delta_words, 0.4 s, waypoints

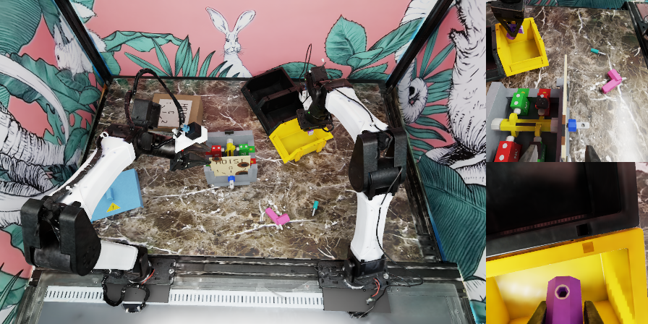R 221 791 555, -2 97 22, 98 -3 21, 25. L -104 674 378, 86 51 6, 7 1 -100, 37. Camera 875, 0 88 47, 100 0 0

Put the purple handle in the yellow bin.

R left 3 down 34 near 4 tipnear 3 ccw 1 tipleft 1 close 25 L right 0 close 1
